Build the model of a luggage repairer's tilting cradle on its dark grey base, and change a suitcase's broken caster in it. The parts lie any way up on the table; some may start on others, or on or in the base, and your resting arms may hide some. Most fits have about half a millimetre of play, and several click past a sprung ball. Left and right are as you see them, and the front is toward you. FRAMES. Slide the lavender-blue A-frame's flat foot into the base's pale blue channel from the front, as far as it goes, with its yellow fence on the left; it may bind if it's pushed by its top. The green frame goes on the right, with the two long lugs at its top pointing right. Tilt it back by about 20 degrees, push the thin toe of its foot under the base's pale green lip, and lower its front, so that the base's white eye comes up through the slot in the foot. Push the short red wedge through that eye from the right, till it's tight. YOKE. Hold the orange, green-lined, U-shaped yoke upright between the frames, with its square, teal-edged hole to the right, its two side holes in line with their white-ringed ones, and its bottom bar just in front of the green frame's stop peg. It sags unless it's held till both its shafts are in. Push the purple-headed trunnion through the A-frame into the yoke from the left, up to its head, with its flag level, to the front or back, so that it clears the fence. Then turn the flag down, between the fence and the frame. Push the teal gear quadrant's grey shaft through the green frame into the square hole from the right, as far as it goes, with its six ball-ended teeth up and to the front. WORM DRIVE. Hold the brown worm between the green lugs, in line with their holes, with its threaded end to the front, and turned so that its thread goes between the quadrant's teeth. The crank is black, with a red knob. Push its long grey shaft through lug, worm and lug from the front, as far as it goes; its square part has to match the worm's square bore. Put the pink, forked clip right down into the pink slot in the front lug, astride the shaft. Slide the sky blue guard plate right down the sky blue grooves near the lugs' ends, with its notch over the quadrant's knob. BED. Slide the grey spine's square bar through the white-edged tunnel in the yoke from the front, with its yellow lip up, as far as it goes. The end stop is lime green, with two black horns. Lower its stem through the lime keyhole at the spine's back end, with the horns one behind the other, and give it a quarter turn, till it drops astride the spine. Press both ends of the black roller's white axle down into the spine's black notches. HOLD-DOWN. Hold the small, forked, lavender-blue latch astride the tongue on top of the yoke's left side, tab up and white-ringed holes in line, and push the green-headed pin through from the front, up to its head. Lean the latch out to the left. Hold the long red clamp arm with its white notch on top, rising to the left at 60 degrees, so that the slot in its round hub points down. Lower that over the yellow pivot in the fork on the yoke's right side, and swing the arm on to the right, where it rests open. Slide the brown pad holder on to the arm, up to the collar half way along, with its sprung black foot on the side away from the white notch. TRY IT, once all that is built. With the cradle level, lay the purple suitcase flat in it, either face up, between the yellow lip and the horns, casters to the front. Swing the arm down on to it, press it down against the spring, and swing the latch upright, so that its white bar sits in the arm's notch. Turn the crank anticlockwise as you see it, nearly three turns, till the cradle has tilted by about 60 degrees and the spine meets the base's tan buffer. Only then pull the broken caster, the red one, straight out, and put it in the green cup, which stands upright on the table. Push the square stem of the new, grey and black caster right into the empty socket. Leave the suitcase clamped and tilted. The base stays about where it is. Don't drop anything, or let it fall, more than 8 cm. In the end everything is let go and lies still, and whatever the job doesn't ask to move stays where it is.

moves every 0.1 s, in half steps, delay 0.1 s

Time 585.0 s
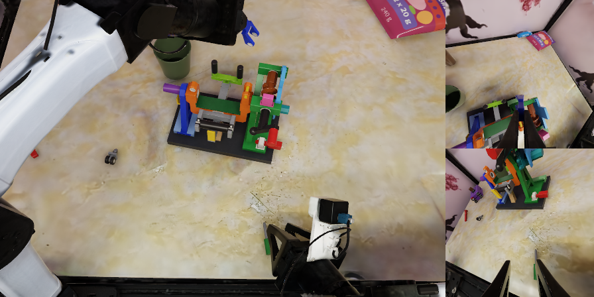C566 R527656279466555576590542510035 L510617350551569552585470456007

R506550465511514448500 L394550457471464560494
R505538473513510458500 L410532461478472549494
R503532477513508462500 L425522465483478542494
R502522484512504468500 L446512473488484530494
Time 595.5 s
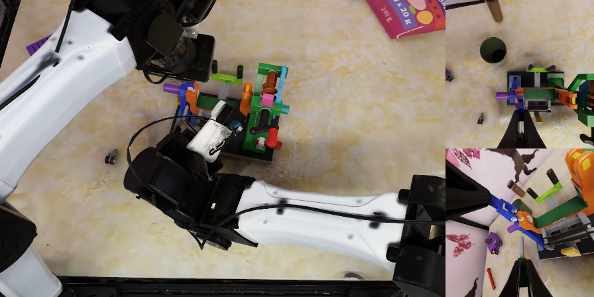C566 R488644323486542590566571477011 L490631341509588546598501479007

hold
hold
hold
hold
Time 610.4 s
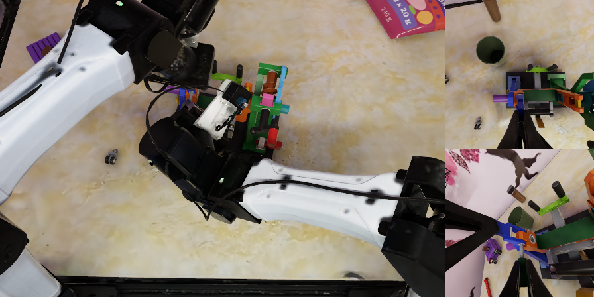C566 R490644333486541590567571478011 L490635341510587548597501478007

R505498509502502500490
R507498509
R507498509
R509498511
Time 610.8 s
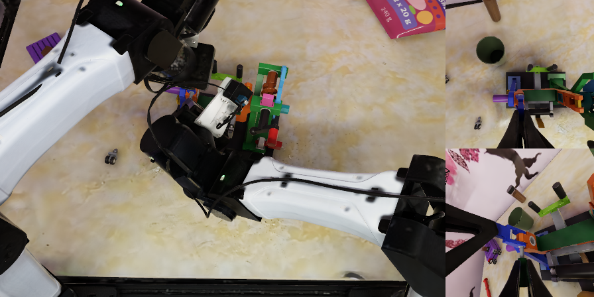C566 R491644334486541590568570478011 L490635341510587548597501478007

R510498513
R510498513
R510498513
R510498513
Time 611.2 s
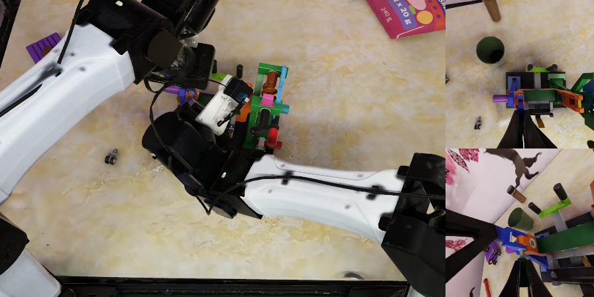C566 R491644335486541590568570478011 L490635341510587548597501478007

R512498515
R512496515502506500490
R512496517500506502490
R512496517500506502490
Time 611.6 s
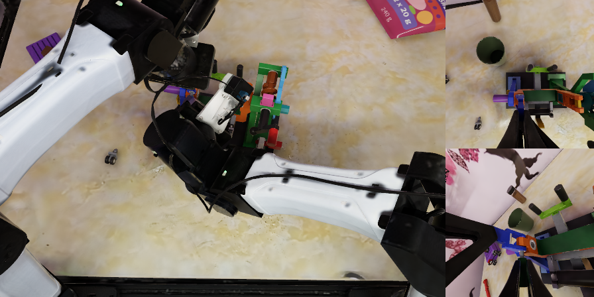C566 R491644336486541590568570478011 L490635341510587548597501478007

R514498516500506502490
R516498518502506502490
R517496522502508502490
R519496524502508502490
R521496525502510502490
R524494527502510502490
R526494531504512501490
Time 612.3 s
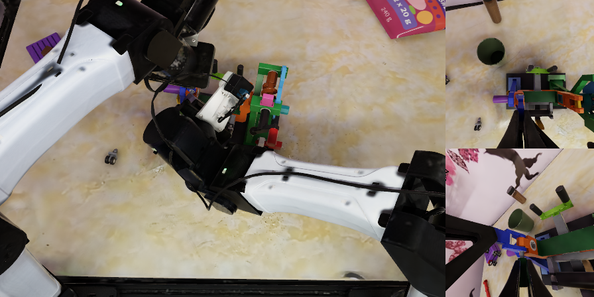C566 R491644336486542590568570478011 L490635341510587548598501478007

R528494533504512501490
R529494535504512501490
R529494535504512501490
R500500500500500500490
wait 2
R502500504
R504500503 L500502498496500501494
R507500505498504500490 L500502498494500501494
R507500505 L500502500492500501494
R507500507498506502490 L500500502492500503494
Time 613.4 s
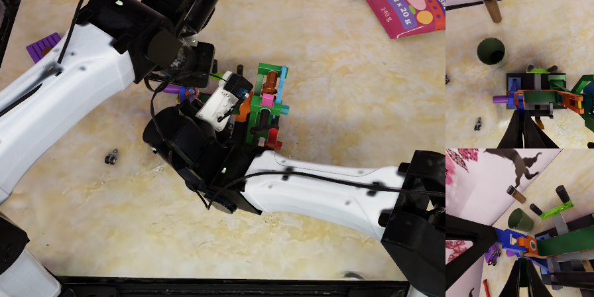C566 R491644336486542590568570478011 L490635342510587548598501478007

R507498509499506504490 L501500504492500501494
R509498511501508504490 L503500508
R509498507501506504490 L501500510
R506498503 L501500510
